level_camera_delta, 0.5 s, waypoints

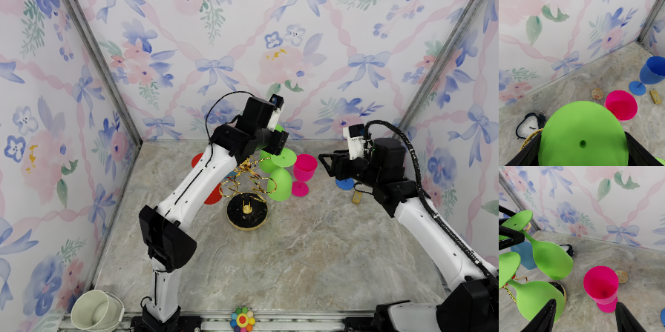R 234 604 519, -51 38 77, 86 27 43, 59. L 65 570 577, 40 59 70, 85 5 -52, 74. Camera 902, -1 78 62, 100 1 0

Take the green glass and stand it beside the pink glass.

R495418459540477534501 L514441517486492439490
